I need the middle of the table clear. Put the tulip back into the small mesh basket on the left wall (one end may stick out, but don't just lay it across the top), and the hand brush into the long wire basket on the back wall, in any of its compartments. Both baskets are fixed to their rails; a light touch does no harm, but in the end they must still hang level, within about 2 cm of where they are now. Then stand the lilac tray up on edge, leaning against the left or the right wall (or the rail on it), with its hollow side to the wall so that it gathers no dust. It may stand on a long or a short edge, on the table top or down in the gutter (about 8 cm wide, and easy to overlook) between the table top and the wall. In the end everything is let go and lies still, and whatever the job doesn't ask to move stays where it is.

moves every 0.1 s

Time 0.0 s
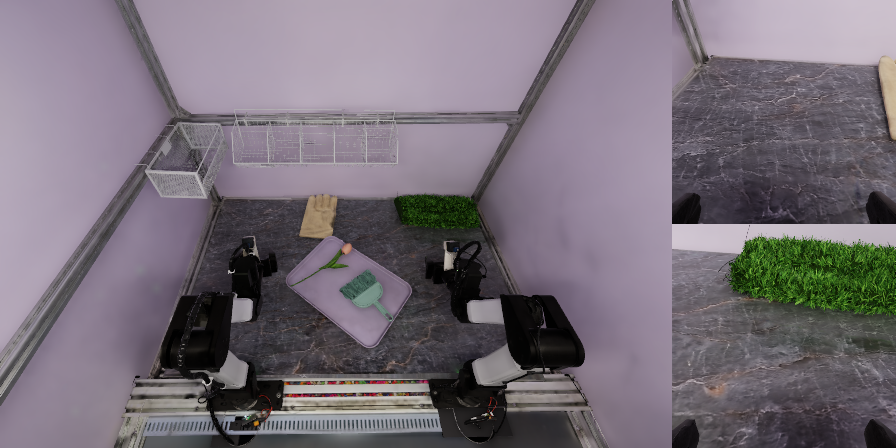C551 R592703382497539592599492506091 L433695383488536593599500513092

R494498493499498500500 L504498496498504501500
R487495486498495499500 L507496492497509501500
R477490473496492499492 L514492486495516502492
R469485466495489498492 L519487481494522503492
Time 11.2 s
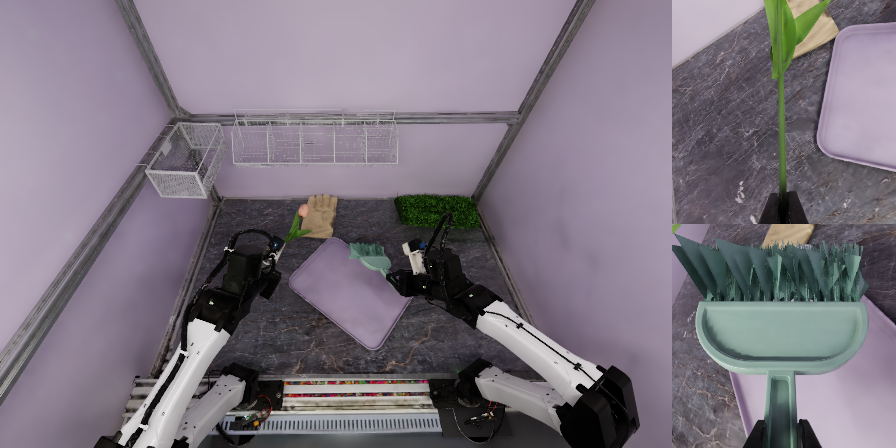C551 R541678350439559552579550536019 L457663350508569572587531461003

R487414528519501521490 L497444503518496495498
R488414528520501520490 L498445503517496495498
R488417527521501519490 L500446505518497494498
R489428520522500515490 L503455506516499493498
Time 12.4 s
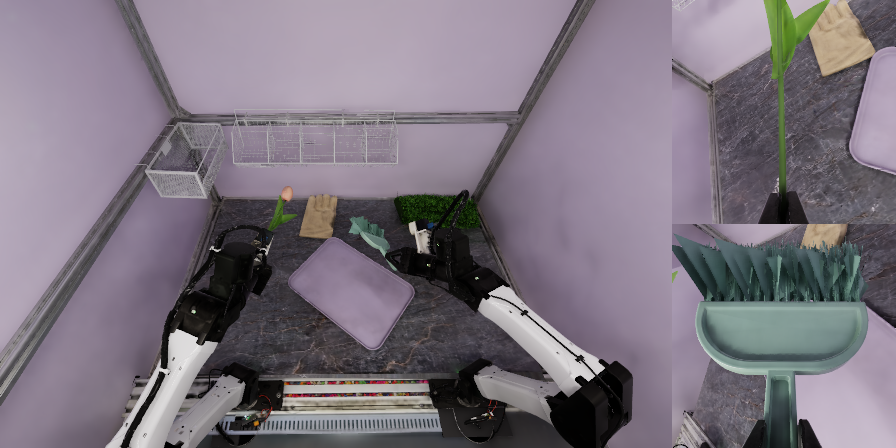C551 R539663357433550555571565527019 L451648347496561579588540474003

R493413523521502520490 L495445499517495495498
R493413523521502519490 L497445499518496494498
R493415522523501517490 L498447501518497493498
R494423516524500514490 L500460502515498492498
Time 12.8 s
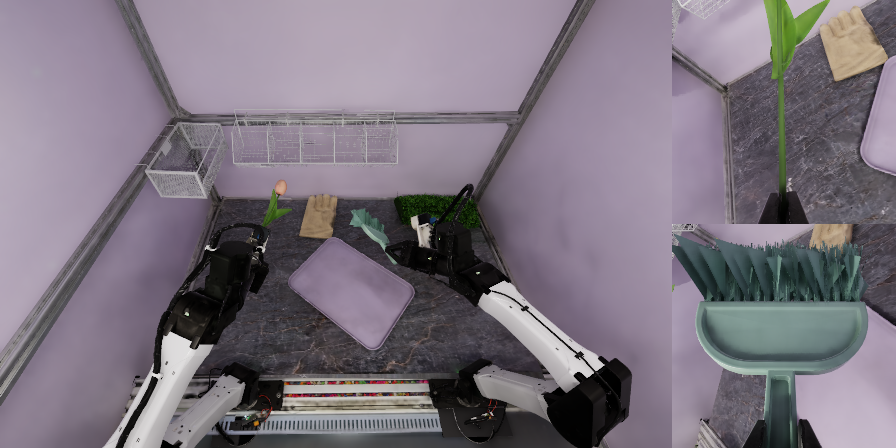C551 R539658360432548555568570523019 L449643346492558581588543478003

R494409522522502519490 L494446498518495494498
R495410523522502519490 L495446498518496494498
R495413521523501517490 L497447499518497493498
R496424513524500514490 L500460501515499493498
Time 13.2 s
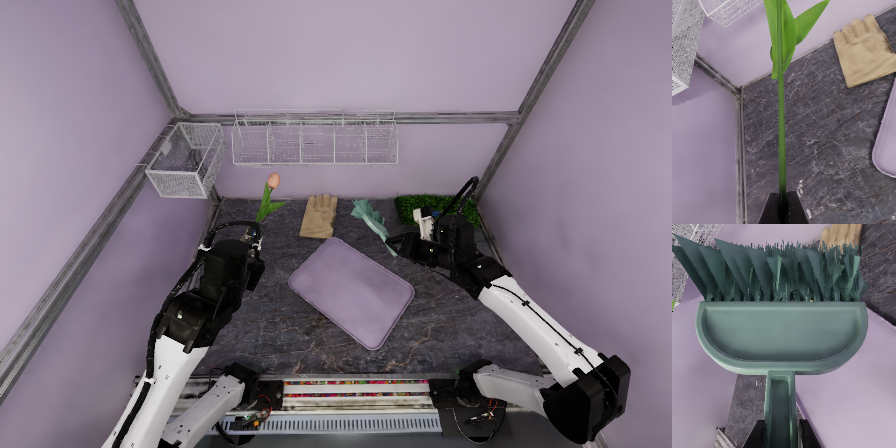C551 R539653363431544557564574520019 L447638345488554583588545483003

R495413521522502519490 L493448498517496495498
R495414521523502518490 L494448498518496494498
R496415520524502517490 L496449499518497494498
R497421513525500514490 L500461500515499493498
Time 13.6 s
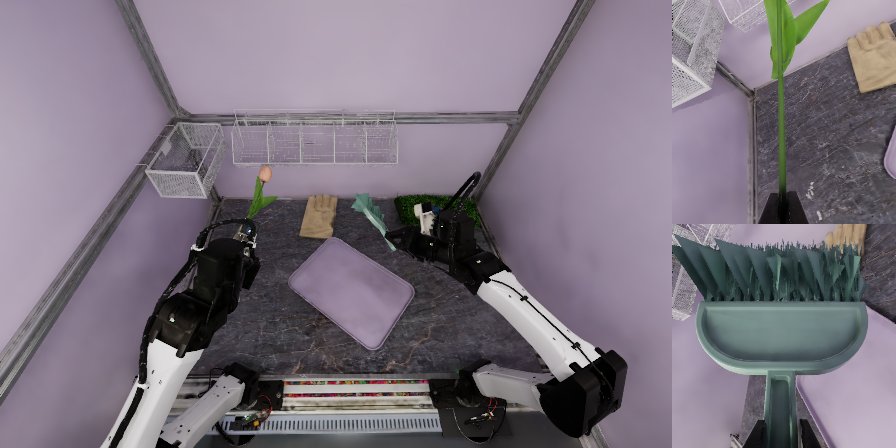C551 R538651366430542557560578516019 L445633344484550585588547489003

R497425510525500512490 L502466501514500493498
R497425510526500512490 L503466501514501493498
R497427510526500511490 L503466502514501493498
R497415520523502517490 L494450499517497495498
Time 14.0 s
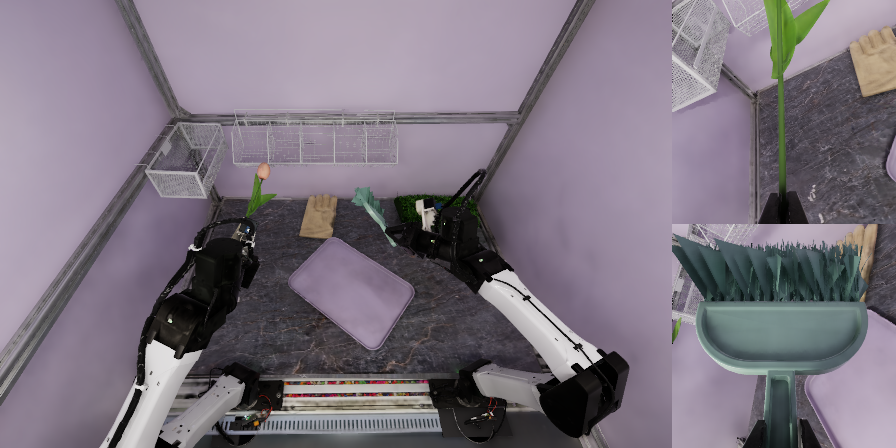C551 R538644367429537559557580519019 L445630344484548586588546490003

R498425518521502516490 L495457500515497496498
R499430524515504520490 L485452501515493500498
R498444527509504523490 L477454502513490504498
R498448533505505527490 L468453508510488509498
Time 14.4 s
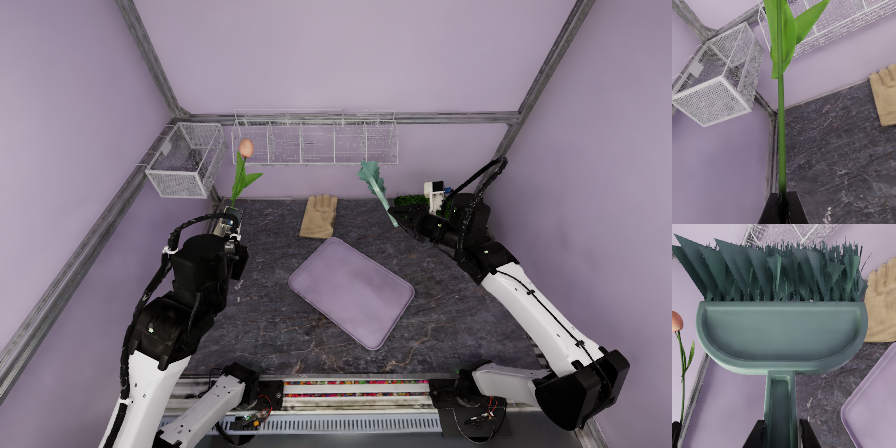C551 R538631373427523564545587520019 L440616343478536591588547503003

R499444535505506529490 L462453514507486512498
R499442533506507529490 L463462520503488515498
R500440531508507529490 L467469524500491516498
R502445525509506525490 L476478522499495514498
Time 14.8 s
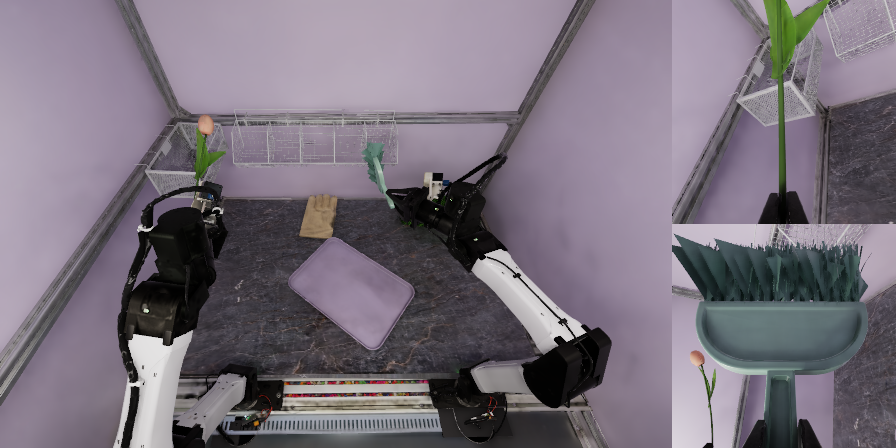C551 R537625383427512567525596510019 L427606348457531585579558519003

R504450525509506524490 L477478523499497514498
R505453527509507523490 L475477525499497515498
R505455526509508522490 L474476524500496514498
R506457528509508520490 L474476527500496515498
